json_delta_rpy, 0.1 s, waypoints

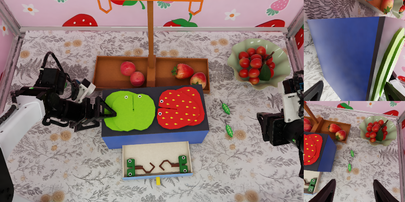R 252 -303 267, 70 12 -71, 18 -98 1, 62. L 299 154 118, 4 -75 -66, 6 -66 75, 96. Camera 5 -6 867, 43 1 -90, 0 -100 -1

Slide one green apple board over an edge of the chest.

{"right": {"position": {"x": 0.5, "y": 0.5, "z": -0.6}, "rotation": {"roll": -0.1, "pitch": -0.4, "yaw": 0.4}}, "left": {"position": {"x": 0.6, "y": -11.6, "z": -5.0}, "rotation": {"roll": -3.0, "pitch": -1.2, "yaw": 0.3}}}
